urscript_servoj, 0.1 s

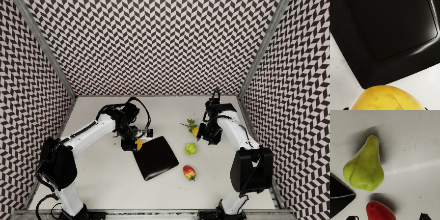R joints 5 97 83 -72 -10 24, 314 -244 133, 3 16 -99, -32 -93 -16, 52. L joints -30 104 88 -66 11 54, 302 90 118, 0 -24 -97, -100 -7 2, 59. Camera -112 -58 886, 64 0 -77, 0 -100 0
servoj([0.0928, 1.6864, 1.4415, -1.2641, -0.1716, 0.4181]) # right
rq_move(109) # right
servoj([-0.5307, 1.8199, 1.5359, -1.1480, 0.1867, 0.9457]) # left
rq_move(91) # left

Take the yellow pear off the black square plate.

servoj([0.1959, 1.7404, 1.5165, -1.2740, -0.1265, 0.3609]) # right
rq_move(227) # right
servoj([-0.4173, 1.7351, 1.3820, -1.0906, 0.2047, 1.0540]) # left
rq_move(203) # left
